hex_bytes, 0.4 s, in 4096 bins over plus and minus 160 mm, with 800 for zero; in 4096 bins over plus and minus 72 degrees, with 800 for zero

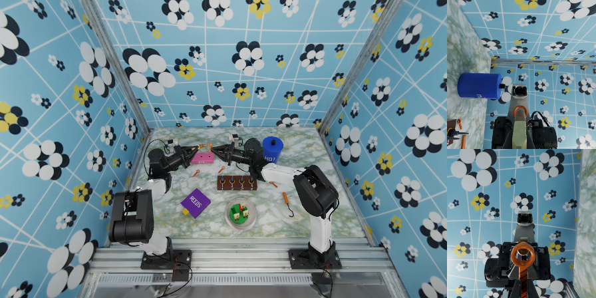R -48 644 512, -96 -2 29, -2 100 -1, 6. L -128 644 520, 77 1 63, -1 -100 2, 8. Camera 884, 0 78 62, 100 1 0

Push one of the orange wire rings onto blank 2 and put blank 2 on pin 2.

800800800800800800FFF7D9800825800800800FFF
